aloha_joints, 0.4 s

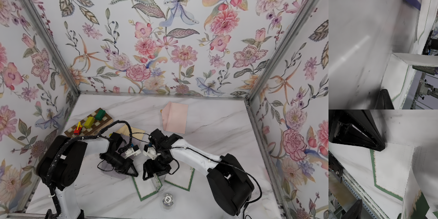R joints 44 111 79 -52 -33 16, 203 28 71, -32 46 -83, 40 -72 -56, 60. L joints -15 114 55 -43 53 15, 227 105 12, -32 -74 -60, -25 -54 80, 0. Camera -41 -37 861, 62 2 -78, 5 -100 1
[-0.264, 1.982, 0.969, -0.753, 0.929, 0.258, 0.00, 0.772, 1.934, 1.381, -0.907, -0.584, 0.284, 0.64]

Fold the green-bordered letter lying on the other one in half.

[-0.265, 1.966, 0.967, -0.783, 0.906, 0.253, 0.00, 0.849, 1.944, 1.399, -0.802, -0.616, 0.405, 0.64]
